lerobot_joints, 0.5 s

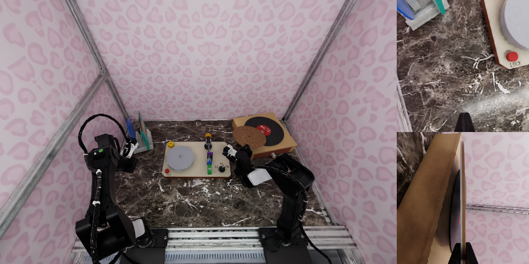R joints 30 112 38 59 52 -79, 426 -211 113, 91 -38 -17, 16 -6 99, 4. L joints 23 73 66 -63 15 36, 273 374 192, 40 -11 -91, -26 -97 0, 0. Camera -115 61 888, 65 0 -76, -1 -100 -1
{"right_j1.pos": 29.8, "right_j2.pos": 111.6, "right_j3.pos": 37.8, "right_j4.pos": 59.0, "right_j5.pos": 52.4, "right_j6.pos": -79.1, "right_grip.pos": 4, "left_j1.pos": 23.4, "left_j2.pos": 73.2, "left_j3.pos": 66.3, "left_j4.pos": -62.9, "left_j5.pos": 14.7, "left_j6.pos": 35.6, "left_grip.pos": 0}

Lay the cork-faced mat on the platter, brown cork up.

{"right_j1.pos": 37.8, "right_j2.pos": 96.9, "right_j3.pos": 43.6, "right_j4.pos": 47.4, "right_j5.pos": 56.3, "right_j6.pos": -85.8, "right_grip.pos": 0, "left_j1.pos": 23.4, "left_j2.pos": 73.2, "left_j3.pos": 66.3, "left_j4.pos": -62.9, "left_j5.pos": 14.7, "left_j6.pos": 35.6, "left_grip.pos": 0}
